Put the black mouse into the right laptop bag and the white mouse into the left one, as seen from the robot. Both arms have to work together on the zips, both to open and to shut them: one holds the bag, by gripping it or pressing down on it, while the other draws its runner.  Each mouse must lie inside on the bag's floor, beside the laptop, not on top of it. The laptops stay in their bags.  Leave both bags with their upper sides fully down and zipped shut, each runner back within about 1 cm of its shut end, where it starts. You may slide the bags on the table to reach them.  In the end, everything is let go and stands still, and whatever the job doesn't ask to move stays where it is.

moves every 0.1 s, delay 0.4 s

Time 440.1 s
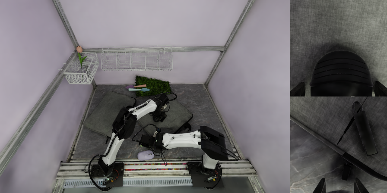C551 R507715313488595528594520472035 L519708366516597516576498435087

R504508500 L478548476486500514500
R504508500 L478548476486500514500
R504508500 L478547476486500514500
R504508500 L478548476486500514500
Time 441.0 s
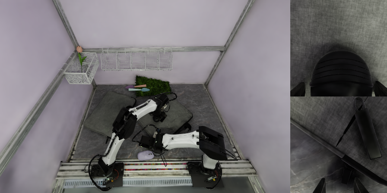C551 R507717313488595529594520472035 L519708366516598515576498435087

R505496502500501499492 L478548476486500514500
R503499502500500500492 L478548476487500514500
R503501502500500500492 L478547476487500514500
R503501502500500500492 L478548476487500514500
R503501501500500500492 L478548476487500514500
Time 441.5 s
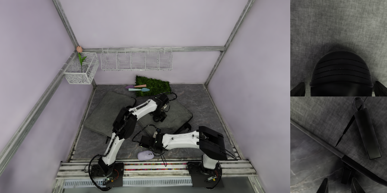C551 R507717313488595529594520472027 L519708366516598515576498435087

R503501501500500500493 L478548476487500514500
R503501501500500500494 L478547476487500514500
R503501501500500500495 L478547476487500514500
R503501502500500500495 L478548476487500514500
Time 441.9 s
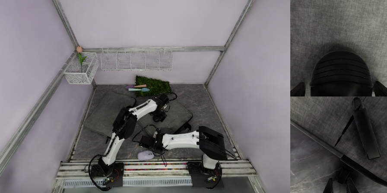C551 R507717313488595528594520472015 L519708366516598515576498435087

R503501501500500500495 L478548476487500514500
R502501500500500500506 L478547476487500514500
R502501500 L478547476487500514500
R502501500 L478547476487500514500
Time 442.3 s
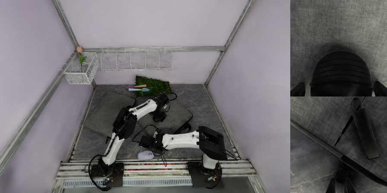C551 R507717313489595528594520472011 L519708366516598515576498435087

R508498493505497499490 L478547476487500514500
R513496486509493497490 L478547476487500514500
R519497483509486496491 L478547476487500514500
R520497480506480496492 L478547476487500514500
